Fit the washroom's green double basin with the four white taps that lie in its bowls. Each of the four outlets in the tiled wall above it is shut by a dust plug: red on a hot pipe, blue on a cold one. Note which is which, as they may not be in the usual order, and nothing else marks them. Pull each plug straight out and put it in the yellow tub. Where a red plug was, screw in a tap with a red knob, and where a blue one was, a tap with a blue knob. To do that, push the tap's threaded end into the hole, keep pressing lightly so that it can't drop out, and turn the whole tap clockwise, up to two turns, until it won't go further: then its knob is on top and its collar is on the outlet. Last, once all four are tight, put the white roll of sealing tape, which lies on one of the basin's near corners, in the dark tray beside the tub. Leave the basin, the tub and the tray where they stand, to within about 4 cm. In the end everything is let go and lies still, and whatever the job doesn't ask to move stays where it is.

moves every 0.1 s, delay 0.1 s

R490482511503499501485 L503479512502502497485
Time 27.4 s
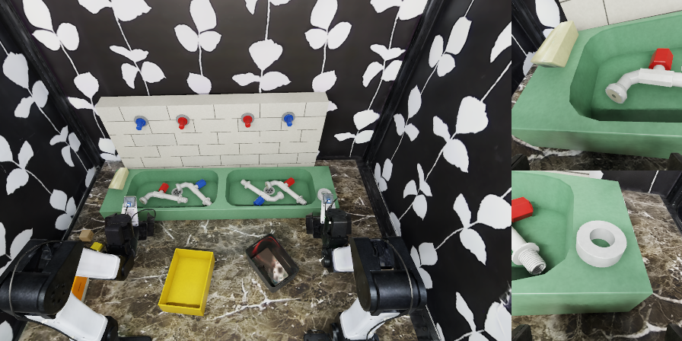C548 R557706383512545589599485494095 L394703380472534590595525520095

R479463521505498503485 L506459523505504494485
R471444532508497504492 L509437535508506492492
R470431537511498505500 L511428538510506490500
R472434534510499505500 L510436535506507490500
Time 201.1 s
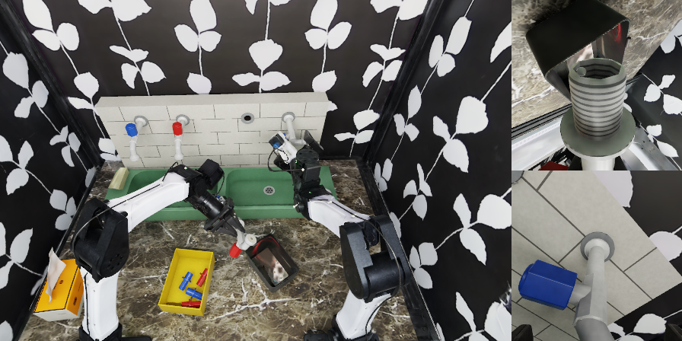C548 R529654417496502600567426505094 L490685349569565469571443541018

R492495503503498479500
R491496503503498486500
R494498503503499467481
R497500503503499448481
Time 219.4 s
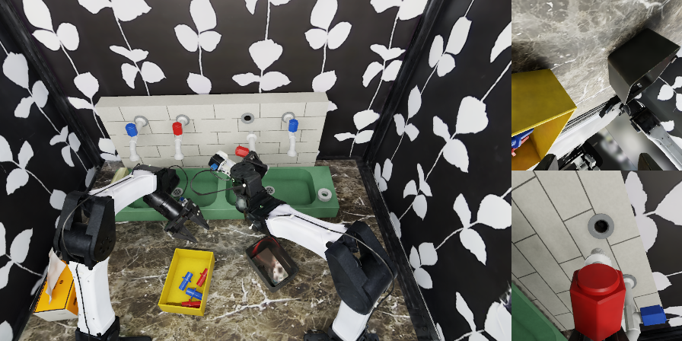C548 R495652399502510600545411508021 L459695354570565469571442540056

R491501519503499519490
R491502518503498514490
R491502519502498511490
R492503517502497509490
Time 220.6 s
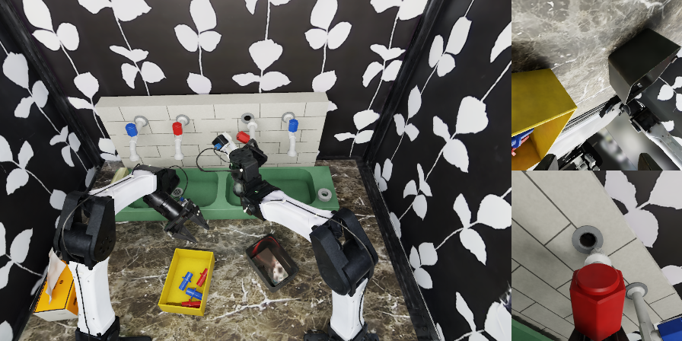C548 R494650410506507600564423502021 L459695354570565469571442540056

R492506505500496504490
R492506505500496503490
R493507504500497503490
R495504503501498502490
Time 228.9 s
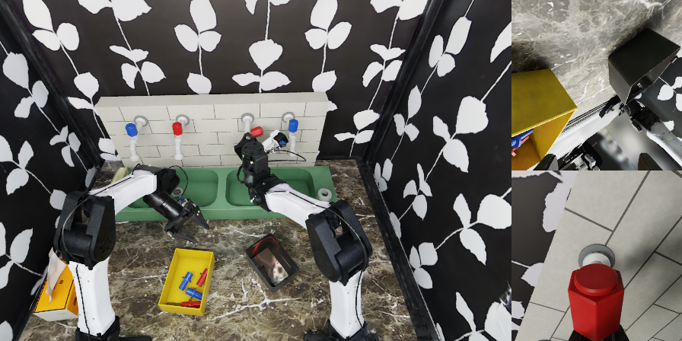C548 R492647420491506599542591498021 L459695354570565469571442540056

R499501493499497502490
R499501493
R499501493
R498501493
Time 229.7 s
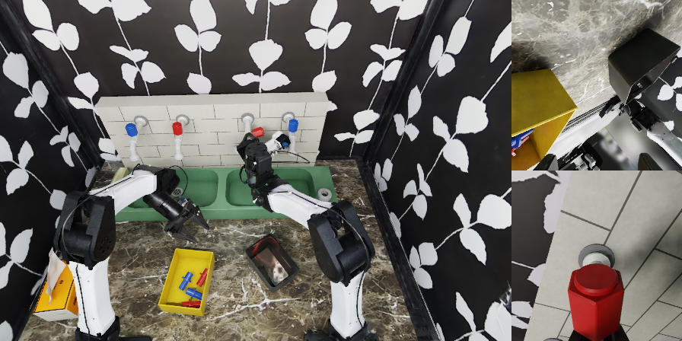C548 R492647420488505599537593499021 L459695354570565469571442540056

R499501495
R499501495
R499501495
R499501495
R499501495
R499501495
R499501495499501498540
R498501495499501498540
R499500496499501498540
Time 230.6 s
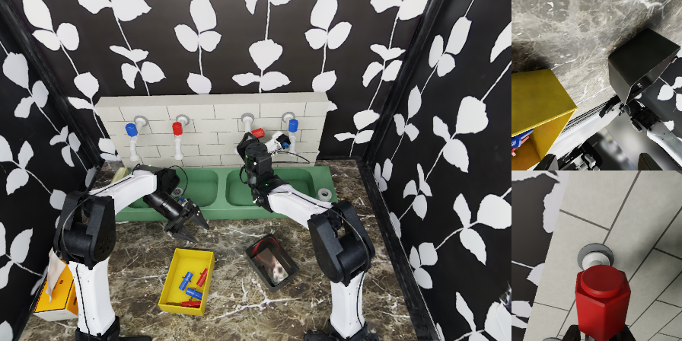C548 R492648419488506599538593499043 L459695354570565469571442540056

R500495499501501499537
R503494501501502500531
R503495501502502500515
R503496501
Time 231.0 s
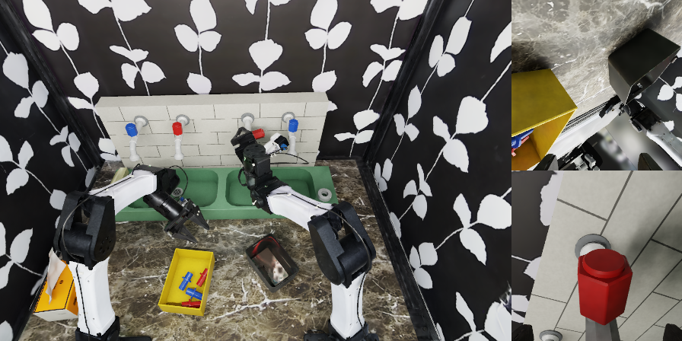C548 R491649418487508599539592498093 L459695354570565469571442540056

R502496501
R502496501
R498498497503502494500
R495499493504504488500
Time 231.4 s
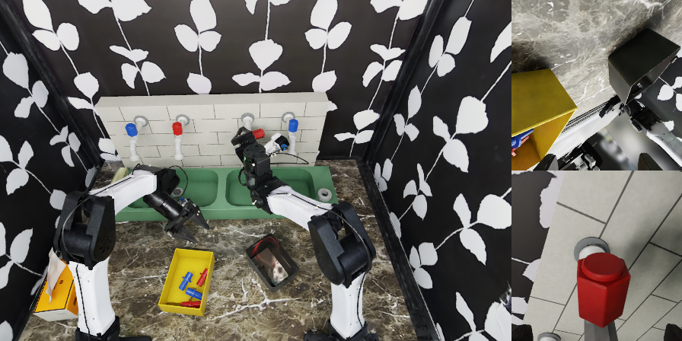C548 R492649418489507599540592498094 L459695354570565469571442540056

R493502490505505482500
R492506488504506480500
R497508492503505484500
R501507497503504467500
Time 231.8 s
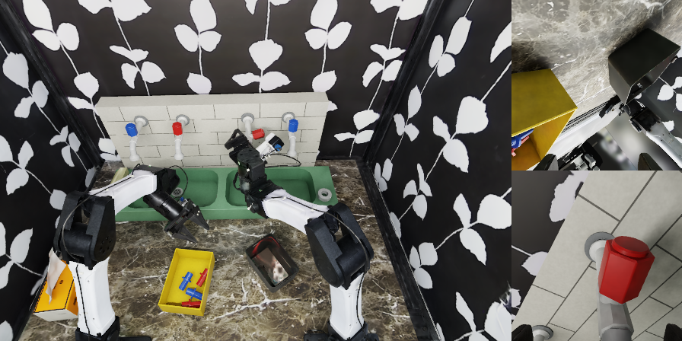C548 R489648415492504600553585501094 L459695354570565469571442540056

R503507500503502449500
R501508501503501433500
R500509501502500425500
R499510501502500421500
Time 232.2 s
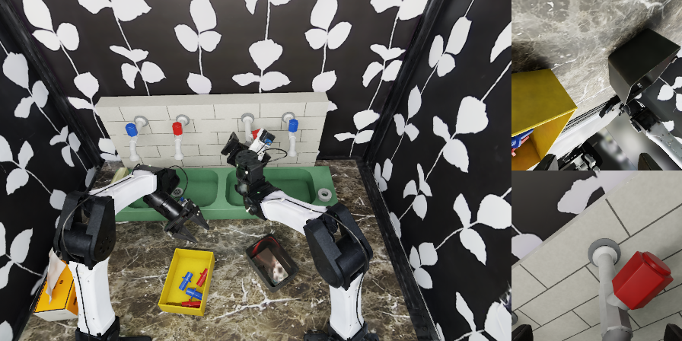C548 R489648414495501600585553504094 L459695354570565469571442540056

R499510501502499419500
R498510501502499418500
R498510501502499418500
R498510501502499418500
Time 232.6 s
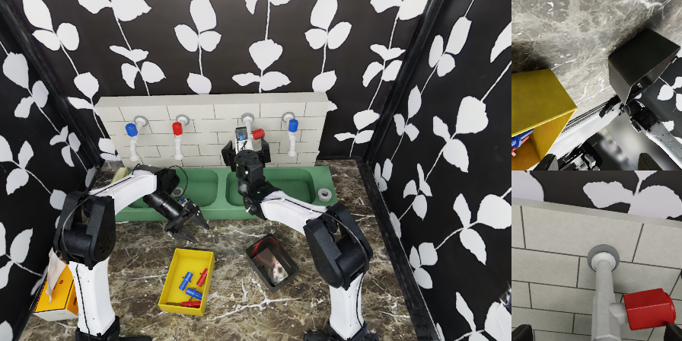C548 R489650414494500600597479506094 L459695354570565469571442540056

R498510501502499417500
R501509501501500436500
R504507501501501455500
R507506501500501471500
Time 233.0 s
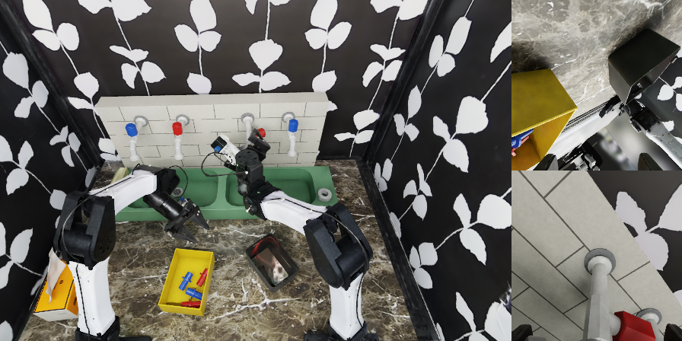C548 R490651414492500600559419505094 L459695354570565469571442540056

R509505501500502480500
R508503501501501488500
R507502501501501470481
R506501501502501451481
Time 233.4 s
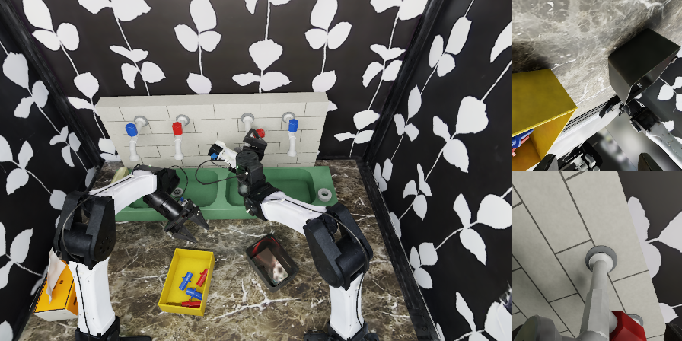C548 R491653414492502600538408504090 L459695354570565469571442540056

R504500501502500434466
R504500501503500426476
R503500501502500445471
R501501501502500466483
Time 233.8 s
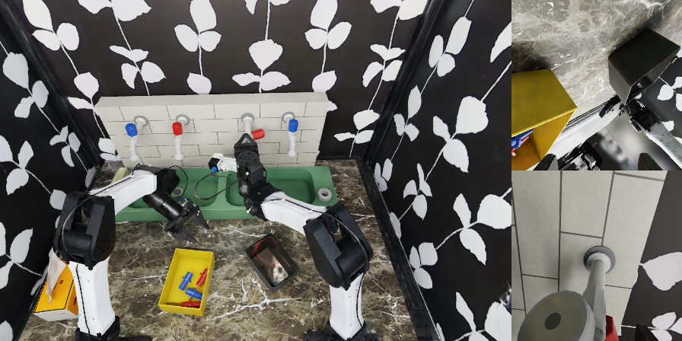C548 R493653414492503600481402501049 L459695354570565469571442540056

R501501501501500484460
R501501501501500493463
R501502501501500498480
R501501501501500500482
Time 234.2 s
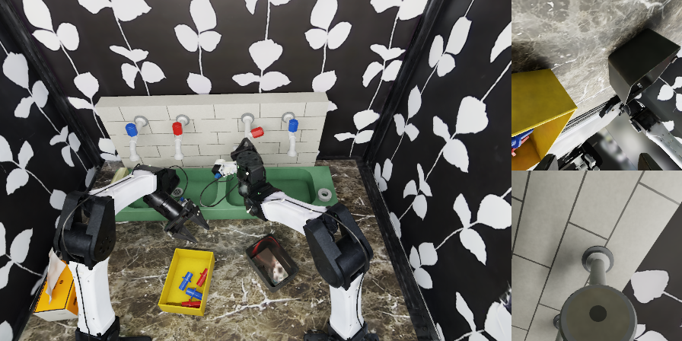C548 R494652414492503600460408500020 L459695354570565469571442540056

R501501501501500501482
R501501501501500501482
R501501501500500525490
R501501501500500548490
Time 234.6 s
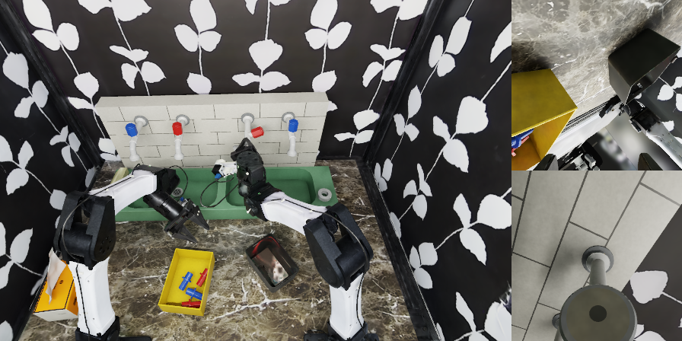C548 R494652414492503600460408500020 L459695354570565469571442540056

R501501501499500567490
R501502501499500577490
R501502501498500582490
R501503501498500585490
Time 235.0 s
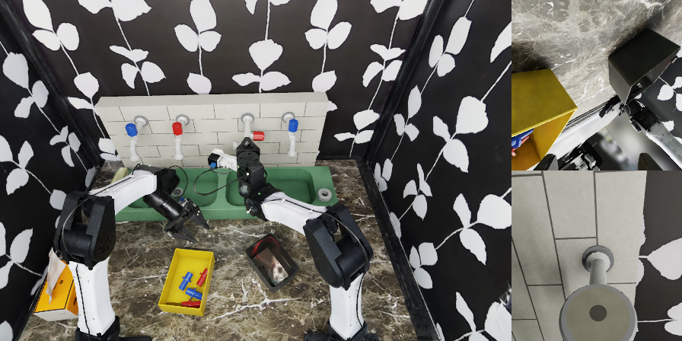C548 R492652414492501600515401502020 L459695354570565469571442540056

R501503501497500586490
R501504501497500587490
R501504501497500587490
R501505501496500587490
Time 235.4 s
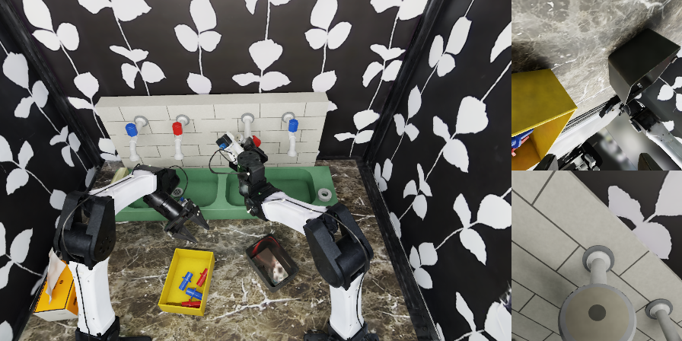C548 R491651414493499600582442505020 L459695354570565469571442540056

R500505501496500586490
R500506501496500586490
R499506501496499586490
R498506501496498586483
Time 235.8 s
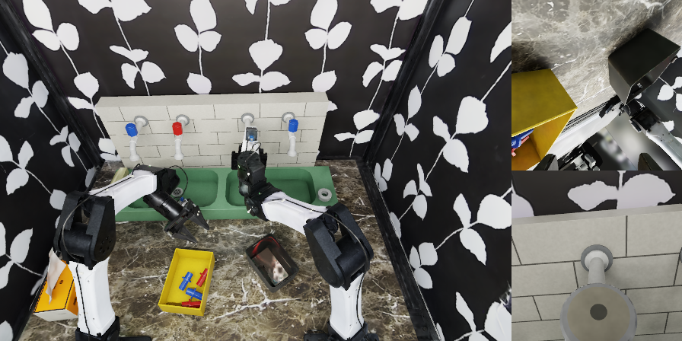C548 R491649414497498600598520503018 L459695354570565469571442540056

R498506502497498585483
R497506501497498585483
R497505501497498562490
R497505501498498539490
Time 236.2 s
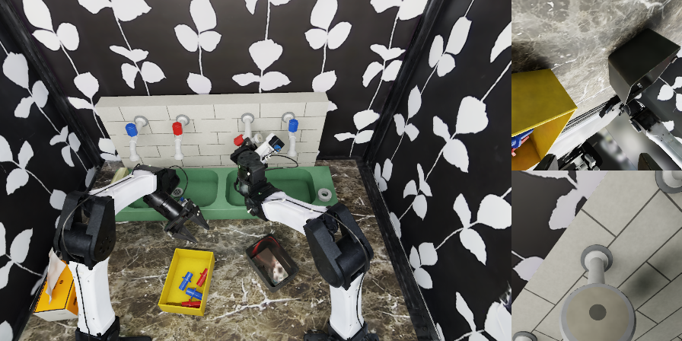C548 R492647415499501600555584500018 L459695354570565469571442540056

R497505501498498520490
R496504501499498510490
R496504501499498506490
R496504501499498503490
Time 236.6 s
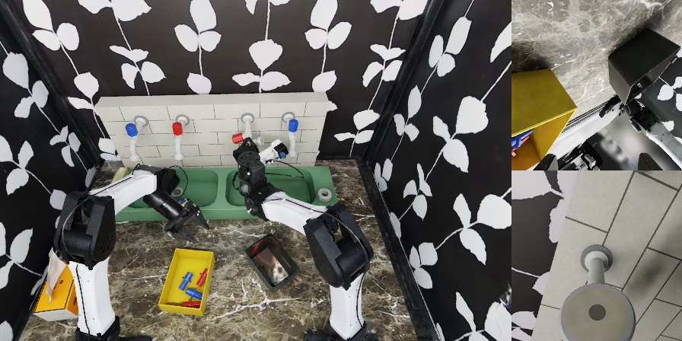C548 R493647415499501600533594499018 L459695354570565469571442540056

R496504501
R496504501
R497504501
R497504501
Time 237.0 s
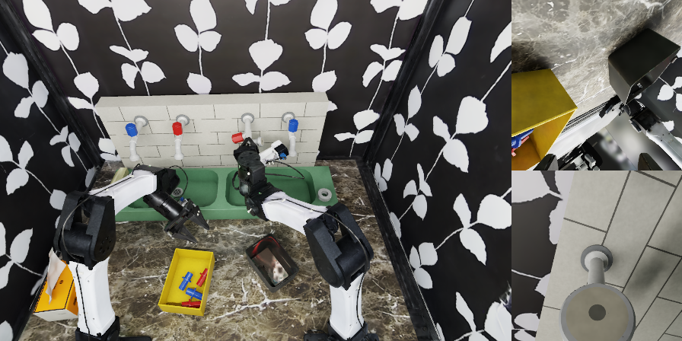C548 R493647415499502600530595499018 L459695354570565469571442540056

R497504501
R497504501
R498503501
R498503501
R498503501
R497503501
R497503501
R498503501
R498503501
R498503501
R497503501499499499540
